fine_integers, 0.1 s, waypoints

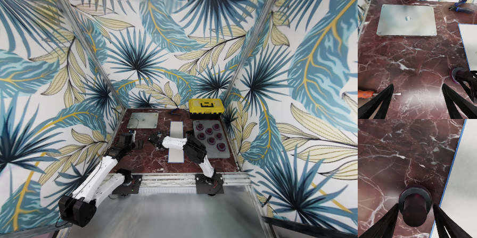R 257 70 37, 37 8 -93, 26 -97 2, 65. L 243 262 134, 63 -5 -77, -2 -100 5, 92. Camera -110 -56 888, 62 -2 -79, -2 -100 2
25739,7033,3690,-30258,-3974,-5921,6467,24329,26187,13442,29090,24,10348,9170

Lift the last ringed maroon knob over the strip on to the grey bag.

25777,7248,3792,-30133,-3826,-5919,6450,24944,26655,14002,29174,-270,11515,9337
